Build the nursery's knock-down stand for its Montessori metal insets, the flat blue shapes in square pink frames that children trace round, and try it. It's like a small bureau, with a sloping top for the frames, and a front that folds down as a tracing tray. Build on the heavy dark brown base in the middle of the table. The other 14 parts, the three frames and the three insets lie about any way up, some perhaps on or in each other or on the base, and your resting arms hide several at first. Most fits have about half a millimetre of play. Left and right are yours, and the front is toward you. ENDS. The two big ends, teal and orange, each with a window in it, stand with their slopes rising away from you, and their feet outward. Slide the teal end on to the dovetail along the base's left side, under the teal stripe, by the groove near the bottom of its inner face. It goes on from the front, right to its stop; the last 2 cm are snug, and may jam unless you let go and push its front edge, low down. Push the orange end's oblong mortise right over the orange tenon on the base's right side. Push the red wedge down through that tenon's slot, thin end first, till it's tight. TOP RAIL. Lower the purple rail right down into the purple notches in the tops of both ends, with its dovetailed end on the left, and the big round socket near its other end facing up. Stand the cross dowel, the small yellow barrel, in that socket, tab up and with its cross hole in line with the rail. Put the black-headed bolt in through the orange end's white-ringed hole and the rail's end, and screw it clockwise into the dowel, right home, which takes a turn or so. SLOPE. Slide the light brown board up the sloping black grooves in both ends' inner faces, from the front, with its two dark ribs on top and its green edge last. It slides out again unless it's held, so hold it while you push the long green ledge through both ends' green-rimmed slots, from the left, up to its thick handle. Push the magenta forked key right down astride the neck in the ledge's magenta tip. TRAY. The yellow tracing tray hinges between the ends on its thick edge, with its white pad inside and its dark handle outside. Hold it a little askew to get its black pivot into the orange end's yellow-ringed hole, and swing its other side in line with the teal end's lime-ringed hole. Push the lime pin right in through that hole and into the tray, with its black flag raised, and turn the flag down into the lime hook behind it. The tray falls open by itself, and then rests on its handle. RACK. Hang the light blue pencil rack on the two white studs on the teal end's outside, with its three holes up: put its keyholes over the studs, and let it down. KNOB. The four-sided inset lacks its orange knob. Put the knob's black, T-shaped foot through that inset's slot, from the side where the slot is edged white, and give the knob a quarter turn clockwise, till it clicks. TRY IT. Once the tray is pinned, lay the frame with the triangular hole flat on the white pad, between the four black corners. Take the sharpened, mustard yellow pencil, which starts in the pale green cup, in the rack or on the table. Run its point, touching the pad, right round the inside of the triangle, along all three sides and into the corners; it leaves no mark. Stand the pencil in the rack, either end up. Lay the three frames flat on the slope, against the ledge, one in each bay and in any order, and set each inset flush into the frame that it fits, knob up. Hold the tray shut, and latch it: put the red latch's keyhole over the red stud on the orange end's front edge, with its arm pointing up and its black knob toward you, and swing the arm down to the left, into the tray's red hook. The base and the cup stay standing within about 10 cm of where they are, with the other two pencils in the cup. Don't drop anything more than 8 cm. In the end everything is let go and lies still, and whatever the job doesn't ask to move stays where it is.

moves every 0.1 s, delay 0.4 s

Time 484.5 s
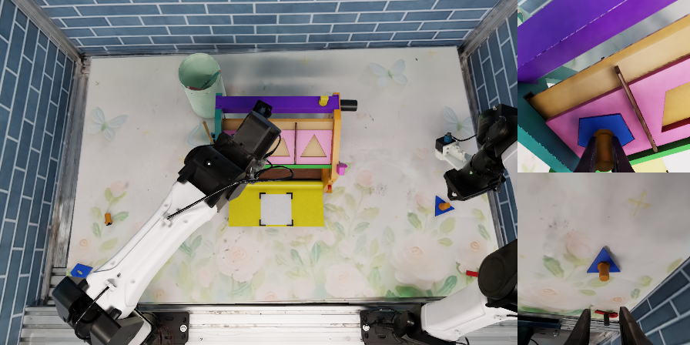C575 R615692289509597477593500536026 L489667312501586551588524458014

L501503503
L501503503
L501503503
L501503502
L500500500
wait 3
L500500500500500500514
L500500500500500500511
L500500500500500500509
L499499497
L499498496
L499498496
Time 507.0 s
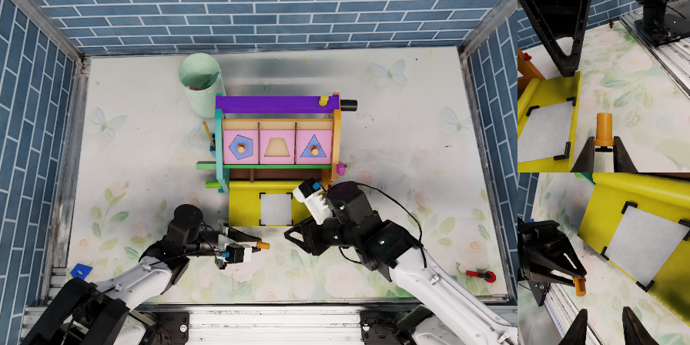C575 R514689265423564501561573532032 L498697262594534499490525404018

R484490499499500509500
R485493500500499506500
R487496499500499505500
R489497499500499504500
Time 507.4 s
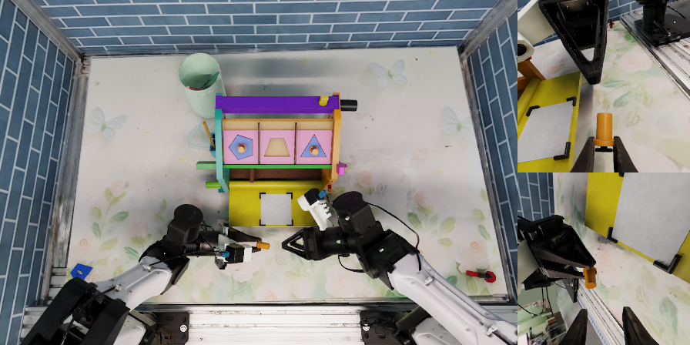C575 R512689262416554497553583516032 L498697262594534499490525404018

R491495499501499504500
R493495499501499503500
R495495500501499503500
R496496500501499503500
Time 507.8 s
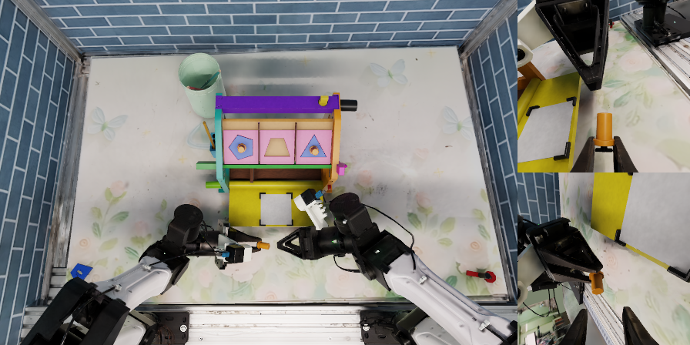C575 R510689261415553496552584515032 L498697262594534499490525404018

R496496500501499503500
R496495500501499503500
R496496499
R497497499
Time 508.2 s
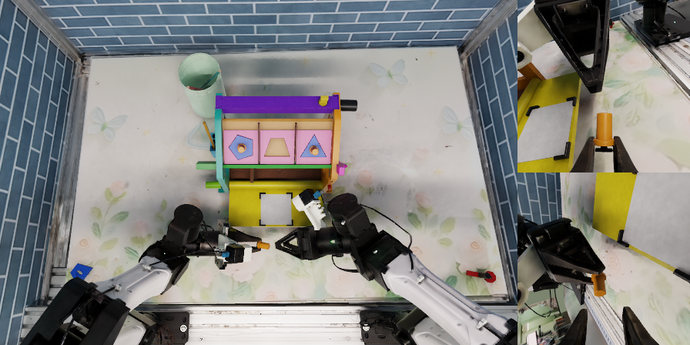C575 R509689261415552496551585515032 L498697262594534499490525404018

R498498498
hold
hold
hold
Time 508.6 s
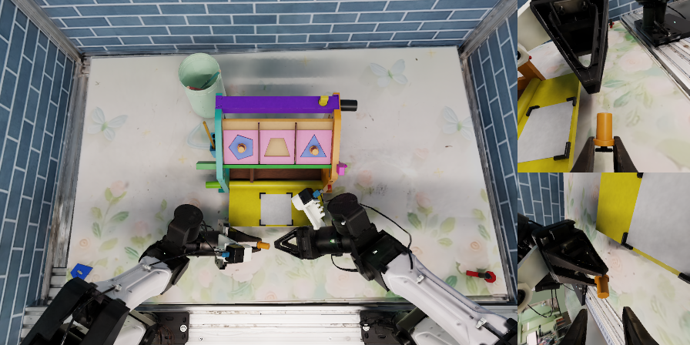C575 R509688261414550496549586516032 L498697262594534499490525404018

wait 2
R495503501
R490505502501501500500
R486508502
R485509504
R485509506502503500500
